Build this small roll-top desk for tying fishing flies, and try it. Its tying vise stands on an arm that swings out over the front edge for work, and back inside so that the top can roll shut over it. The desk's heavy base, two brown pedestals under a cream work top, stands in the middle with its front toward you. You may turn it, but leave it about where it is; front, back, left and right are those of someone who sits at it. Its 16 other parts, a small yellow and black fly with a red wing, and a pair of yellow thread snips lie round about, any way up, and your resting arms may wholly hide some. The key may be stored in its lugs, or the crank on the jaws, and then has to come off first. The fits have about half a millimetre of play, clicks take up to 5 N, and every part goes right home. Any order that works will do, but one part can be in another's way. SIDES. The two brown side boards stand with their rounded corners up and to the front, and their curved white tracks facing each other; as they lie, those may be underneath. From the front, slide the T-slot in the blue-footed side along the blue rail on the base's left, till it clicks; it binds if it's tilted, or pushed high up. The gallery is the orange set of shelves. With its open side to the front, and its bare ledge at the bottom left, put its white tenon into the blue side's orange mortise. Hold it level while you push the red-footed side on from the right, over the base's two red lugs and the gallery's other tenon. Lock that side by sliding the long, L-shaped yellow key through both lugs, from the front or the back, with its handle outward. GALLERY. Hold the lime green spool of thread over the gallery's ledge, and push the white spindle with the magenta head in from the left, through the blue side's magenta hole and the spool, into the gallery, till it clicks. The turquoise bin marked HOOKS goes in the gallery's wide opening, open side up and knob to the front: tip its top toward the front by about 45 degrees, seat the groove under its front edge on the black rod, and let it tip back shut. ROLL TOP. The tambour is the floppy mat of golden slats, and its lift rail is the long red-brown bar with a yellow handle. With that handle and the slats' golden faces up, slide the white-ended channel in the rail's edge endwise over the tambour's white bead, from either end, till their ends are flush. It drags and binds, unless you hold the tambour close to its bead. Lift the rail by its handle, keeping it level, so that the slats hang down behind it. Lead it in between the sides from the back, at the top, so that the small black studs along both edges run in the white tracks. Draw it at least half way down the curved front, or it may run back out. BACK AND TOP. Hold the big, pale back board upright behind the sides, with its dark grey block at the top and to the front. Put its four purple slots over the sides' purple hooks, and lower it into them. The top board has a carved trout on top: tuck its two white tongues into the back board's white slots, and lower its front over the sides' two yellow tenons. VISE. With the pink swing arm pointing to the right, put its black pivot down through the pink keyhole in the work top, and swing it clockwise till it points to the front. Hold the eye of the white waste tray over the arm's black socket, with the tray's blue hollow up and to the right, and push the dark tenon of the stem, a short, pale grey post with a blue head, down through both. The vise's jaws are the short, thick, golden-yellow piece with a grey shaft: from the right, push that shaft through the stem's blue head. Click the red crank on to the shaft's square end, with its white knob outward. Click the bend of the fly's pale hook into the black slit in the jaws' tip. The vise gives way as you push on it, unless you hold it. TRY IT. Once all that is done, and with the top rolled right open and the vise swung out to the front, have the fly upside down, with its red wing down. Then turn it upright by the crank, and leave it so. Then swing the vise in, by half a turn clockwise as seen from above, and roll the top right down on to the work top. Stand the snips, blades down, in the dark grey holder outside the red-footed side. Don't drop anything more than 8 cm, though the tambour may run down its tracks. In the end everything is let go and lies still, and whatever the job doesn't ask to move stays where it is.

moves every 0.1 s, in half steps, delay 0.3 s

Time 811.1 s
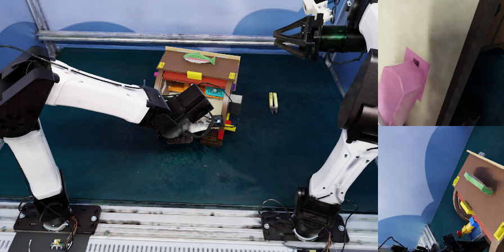C548 R557590404407518533531586540032 L501651391515569571506571430000

L485494538500502494500
L489494539500504494500
L498494541500504494500
L506494544500504494500
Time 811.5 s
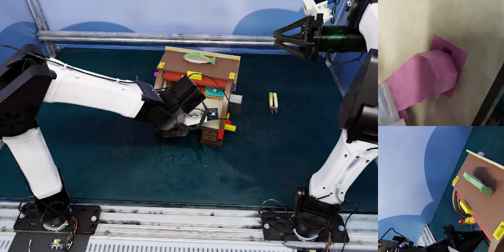C548 R557590404408518533532586540032 L499651396515569571507571430000

L518494543501502493500
L525492544501502493500
L526492531502504491500
L524492521502504491500
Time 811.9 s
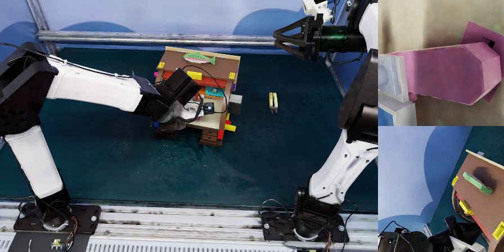C548 R557590404408519533532586540032 L497651401514570570506570429000

L513480501502502491500
L508470485501502490500
L503454470501502490500
L497440459501500490500
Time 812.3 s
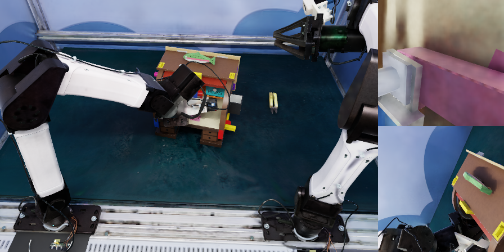C548 R557590404408519533532586540032 L499651404514570570505570429000

L493428451501498490500
L488428451501496490500
L486450468501496493500
L486470482500496494500
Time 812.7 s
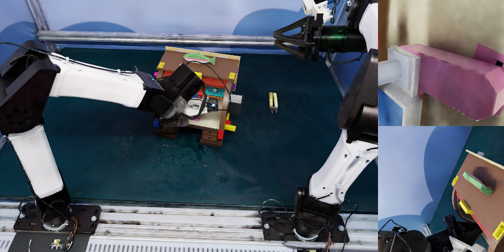C548 R557590404408519533532586540032 L500647400516570570504570429000

L488484495500494494500
L493486499500496494500
L497484500501496493500
L499484501501496493500
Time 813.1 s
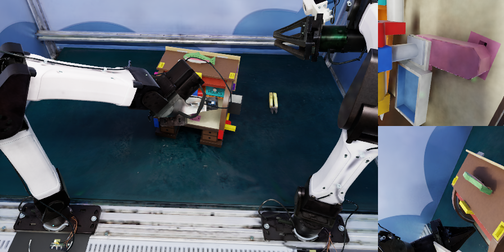C548 R557590404408519533532586540032 L499641395517569570504570429000

L500484500502498491500
L500484500501498493500
L501488501
hold
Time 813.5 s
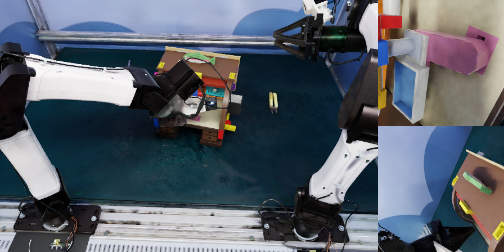C548 R557590404408519533532586540032 L498641395516570570506570429000

hold
hold
hold
hold
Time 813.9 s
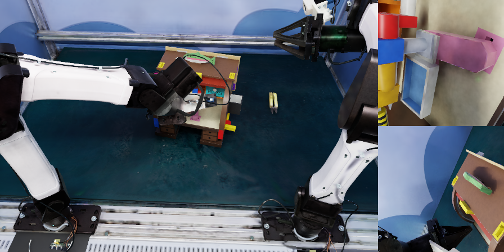C548 R557590404408519533532586540032 L498639395517569571508570429000

hold
L500504500
L501504499
L501504499
L501504499
L500504500
L499520507
L498536517
L498552523
L493568526500500506500
L491568527502500507500
L494556530
L499534537
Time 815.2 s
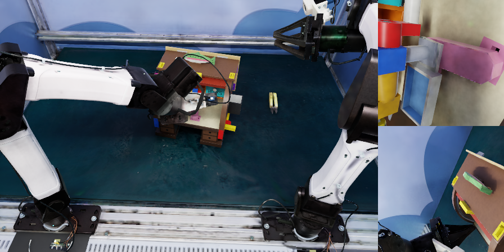C548 R557590404408519533532586540032 L499641397518568571509570430000

L503522541
L509516535
L516508530
L513492506
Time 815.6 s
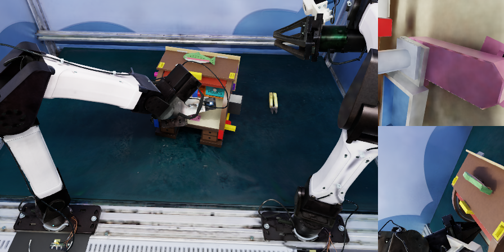C548 R557590404408519533532586540032 L498648402516568571509571430000

L505482486
L494466468
L488452457
L482438449
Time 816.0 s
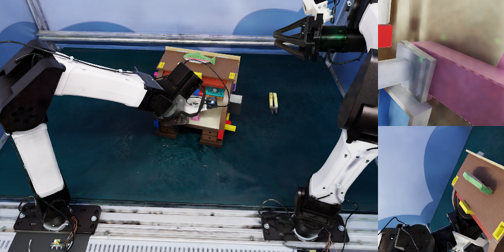C548 R557590404408519533532586540032 L500650404516569570508570429000

L478438447
L476462464
L479480481499496504500
L483492495500496506500
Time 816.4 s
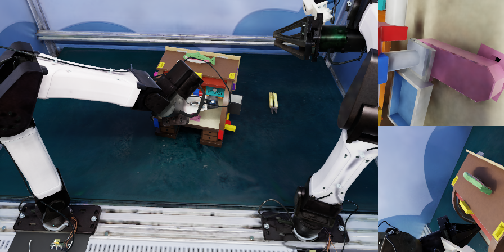C548 R557590404408519533532586540032 L500643398519568570507571429000

L486494498
L490492502
L492490503
L493490502
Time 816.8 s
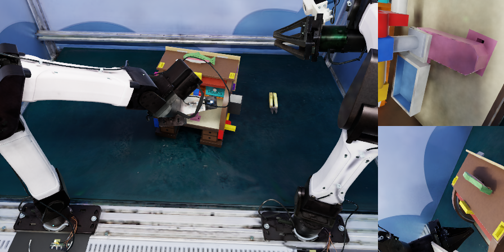C548 R557590404408519533532586540032 L499641394518570570506570429000

L496490502
L499490501
L499494501
hold
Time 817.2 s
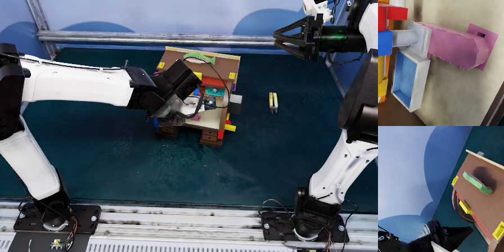C548 R557590404408519533532586540032 L498640395516569570506570429000

hold
hold
hold
L500516508
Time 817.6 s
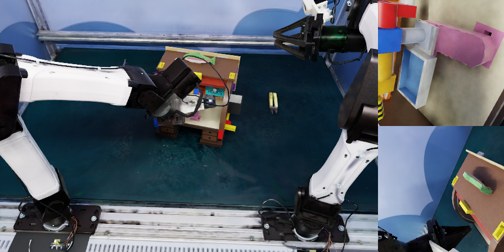C548 R557590404408519533532586540032 L497639395516569571507571430000

L502530518
L505542524
L504558528
L503576527496502504500
L503582524495504506500
L507566528496506504500
L509546532494506503500
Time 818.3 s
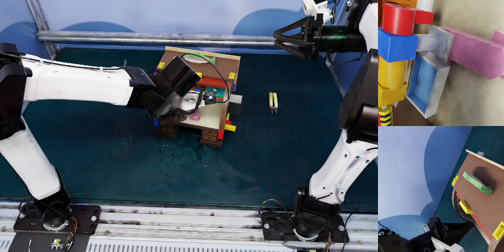C548 R557590404408519533532586540032 L498641399517566573510572432000

L514534535496506502500
L520528534496506502500
L527520521497508500500
L526518510497508500500
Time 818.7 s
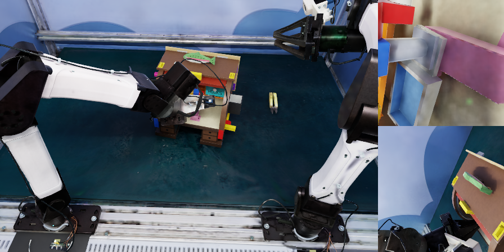C548 R557590404408519533532586540032 L498647403516567572510572431000

L515506489497506503500
L509496475497506503500
L502484464
L496470453
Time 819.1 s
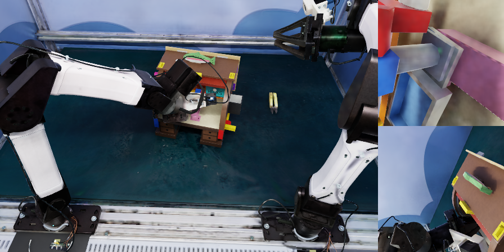C548 R557590404408519533532586540032 L499647406516567572509572431000

L489458450
L486456450
L486476465
L491494481
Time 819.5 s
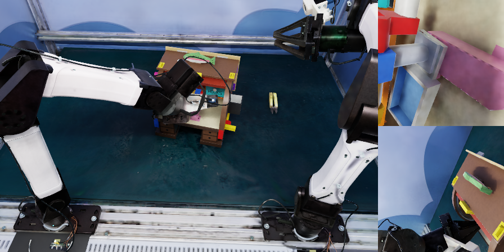C548 R557590404408519533532586540032 L500644401518568571507571430000

L493508493
L496510496
L500508497
L501508499
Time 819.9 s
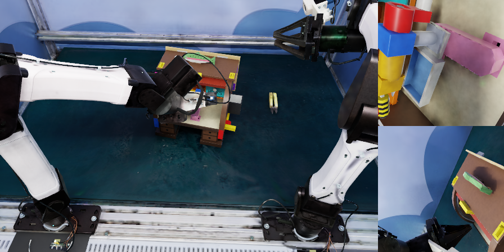C548 R557590404408519533532586540032 L499638396518567572508572431000

L501506499
L501506499
L501506499
L503506500
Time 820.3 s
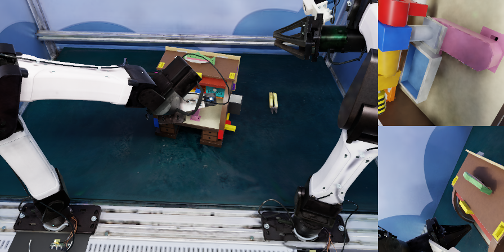C548 R557590404408519533532586540032 L498639396517568571507571430000

L503506500
L501504501
L500504500
L500504500
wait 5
L495482482499500499540
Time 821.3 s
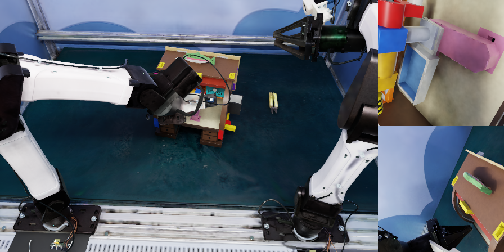C548 R557590404408519533532586540032 L498639395517568571507571430000

L491464465499500499540
L492450461499490489540
L494436468502480474515
L495440485502470464508
L496452496501464460500
L499462504501462460500
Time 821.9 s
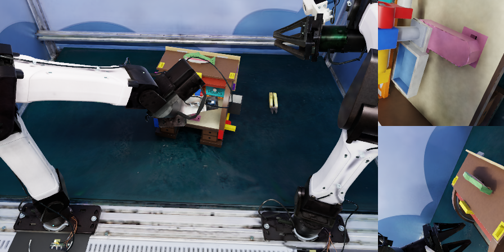C548 R557590404408519533532586540032 L499635390517569570510570429054

L502464507501462457500
L506464508499462456500
L508468510499464456500
L509470511501464455500
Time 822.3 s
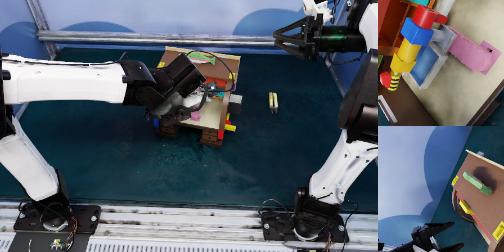C548 R557590404408519533532586540032 L499631390517566573531567432054

L509474511499464456500
L512476511501464455500
L513474512501466455500
L513474512502466453500
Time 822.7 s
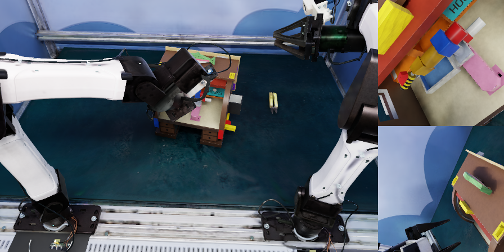C548 R557590404408519533532586540032 L500627391517563576555558440054

L515474513500466452500
L515472513500466452500
L515472513500466452500
L513472512500466452500
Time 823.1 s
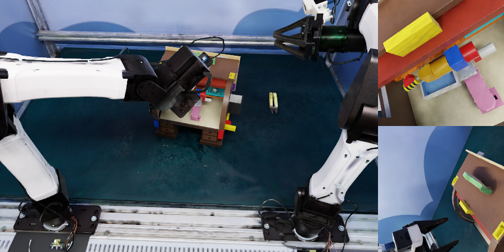C548 R557590404408519533532586540032 L501624392517560578574544450054

L513472512500468452500
L512472511500468452500
L513470509500468452500
L509476508500476465500
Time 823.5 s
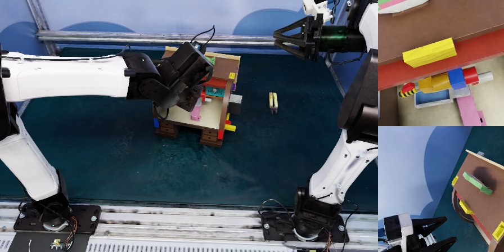C548 R557590404408519533532586540032 L503621394517557580589526463054

L506484505502484477500
L500492506502492489500
L499496504503496494500
L500496503
